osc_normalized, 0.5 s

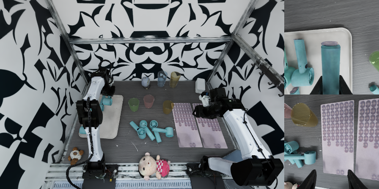R 267 -278 209, 36 18 -91, 0 -98 -19, 49. L 482 294 129, 21 -6 -98, -15 -99 3, 22. Camera -119 66 887, 62 -1 -78, -1 -100 0

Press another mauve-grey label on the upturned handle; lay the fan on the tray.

[0.000, -0.002, -0.001, -0.005, -0.002, 0.004, -0.11, 0.072, 0.045, -0.057, 0.021, 0.009, 0.040, 0.76]
